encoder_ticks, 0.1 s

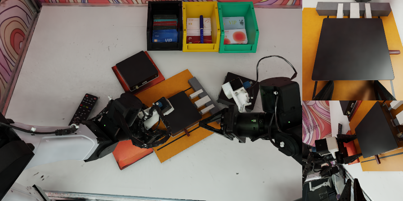R joints 20 67 30 -13 -45 44, 218 -98 123, 20 83 -52, -1 -53 -85, 7. L joints -44 97 32 20 13 11, 252 19 20, 36 -62 -69, -86 -51 1, 61. Camera 18 3 696, 42 6 -91, 2 -100 -5
2275,2811,2387,1902,1534,2546,7,1550,3155,2411,2280,2192,2178,61

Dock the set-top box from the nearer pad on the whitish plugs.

2316,2745,2341,2007,1641,2789,0,1547,3171,2448,2266,2200,2183,62
